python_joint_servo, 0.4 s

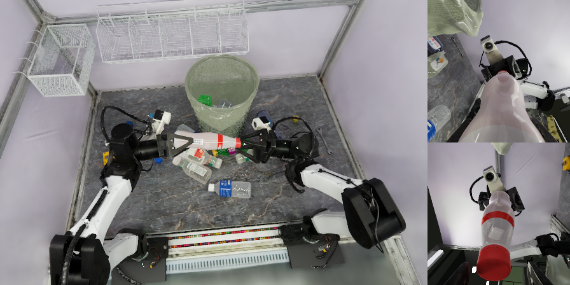R joints 17 75 27 68 -64 113, 241 -73 278, 14 98 14, -6 15 -99, 56. L joints -11 67 42 16 70 -59, 253 90 295, 12 -99 -5, -37 -9 93, 51. Camera -110 32 940, 48 -2 -87, -9 -100 -2
right.servo_j([0.304, 1.316, 0.466, 1.188, -1.113, 1.965])
right.gripper.move(0.056)
left.servo_j([-0.197, 1.164, 0.727, 0.281, 1.227, -1.035])
left.gripper.move(0.051)

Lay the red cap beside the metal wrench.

right.servo_j([0.330, 1.324, 0.502, 1.138, -1.075, 1.930])
right.gripper.move(0.046)
left.gripper.move(0.011)
